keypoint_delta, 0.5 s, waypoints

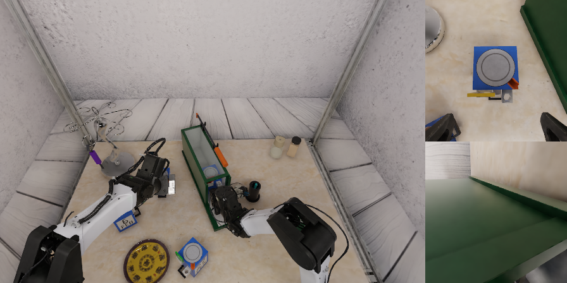R 20 807 499, -34 46 82, 17 89 -43, 0. L -192 725 476, -4 79 61, 100 -1 7, 94. Camera 863, 1 72 69, 100 -2 0

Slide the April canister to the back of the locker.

R500500501500500501500500501 L501499500502498503493498501
